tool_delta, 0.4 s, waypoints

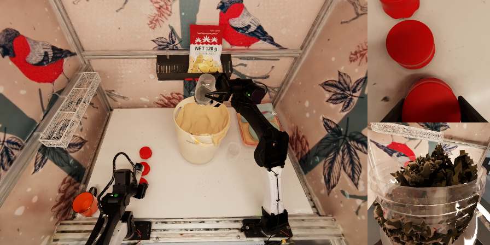R 85 434 535, -97 -11 -21, 19 13 -97, 70. L -221 859 312, 17 82 54, 95 0 -30, 64. Camera 889, 0 77 64, 100 0 0

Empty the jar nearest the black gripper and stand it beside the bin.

R495493497503497503459 L500501500499500500459
